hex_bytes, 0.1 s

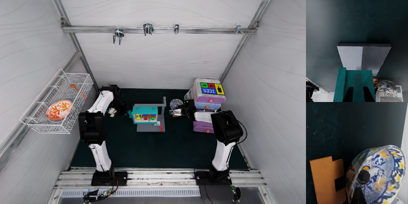R 217 816 599, -30 70 65, -6 -70 71, 0. L -167 721 487, 42 91 -1, -1 2 100, 10. Camera 865, 1 76 64, 100 -1 0

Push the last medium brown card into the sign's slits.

7F87F58008108047FDFEB800800800800800800FFF
